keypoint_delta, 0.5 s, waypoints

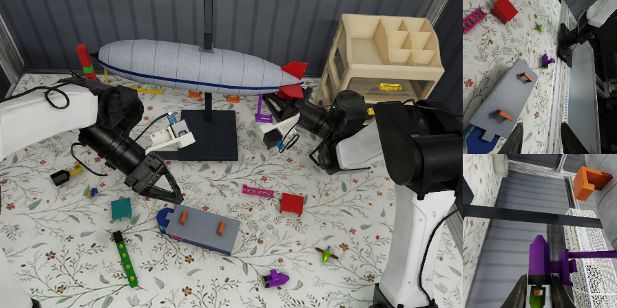R 109 523 604, -82 -10 56, 1 -99 -17, 22. L -76 551 344, 76 55 -36, 18 -70 -69, 38. Camera 696, 4 78 63, 100 -5 0

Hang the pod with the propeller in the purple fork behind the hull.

R499501499502514503502489500 L499500500502496496501503502
